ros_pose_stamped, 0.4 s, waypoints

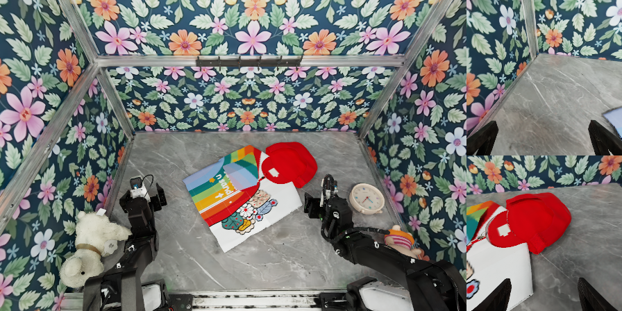R 335 -234 102, 90 4 -43, 1 -100 -8, 72. L 343 393 140, 91 31 -27, 31 -95 -6, 94. Camera -94 77 902, 61 -1 -79, -1 -100 0
right_pose: {position: {x: 0.3353, y: -0.2344, z: 0.1019}, orientation: {x: -0.846, y: 0.017, z: -0.531, w: 0.035}}
right_gripper: {position: 0.0721}
left_pose: {position: {x: 0.3434, y: 0.3933, z: 0.1396}, orientation: {x: -0.789, y: -0.109, z: -0.593, w: 0.117}}
left_gripper: {position: 0.0940}

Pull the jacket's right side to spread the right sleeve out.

right_pose: {position: {x: 0.3137, y: -0.1890, z: 0.1168}, orientation: {x: -0.865, y: 0.096, z: -0.492, w: 0.003}}
right_gripper: {position: 0.0630}
left_pose: {position: {x: 0.3170, y: 0.4214, z: 0.1808}, orientation: {x: -0.823, y: -0.089, z: -0.549, w: 0.116}}
